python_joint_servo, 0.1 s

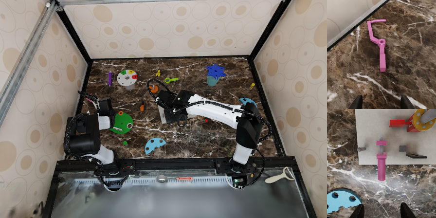R joints 59 104 86 -62 10 46, 222 0 129, 23 5 -97, 21 -98 -1, 48. L joints 7 89 24 20 -25 -21, 322 412 37, 59 49 -64, 62 -78 -3, 48. Camera -150 43 923, 47 1 -88, -2 -100 -2
right.servo_j([1.027, 1.819, 1.499, -1.083, 0.175, 0.798])
right.gripper.move(0.048)
left.servo_j([0.130, 1.552, 0.414, 0.352, -0.438, -0.359])
left.gripper.move(0.048)

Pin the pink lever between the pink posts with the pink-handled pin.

right.servo_j([1.032, 1.817, 1.498, -1.052, 0.219, 0.806])
left.servo_j([0.123, 1.559, 0.434, 0.395, -0.493, -0.376])
left.gripper.move(0.046)
